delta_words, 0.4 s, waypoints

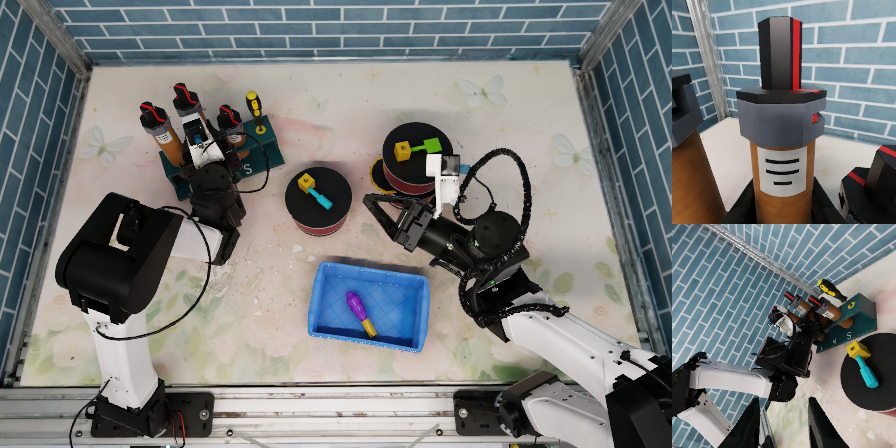R 51 626 288, -85 1 53, 28 85 44, 34. L -262 726 482, -38 0 92, 92 0 38, 37. Camera 845, -1 93 37, 100 1 0

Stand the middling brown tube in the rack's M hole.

R right 0 tipaway 0 open 1 L down 1 near 3 tipaway 0 close 2
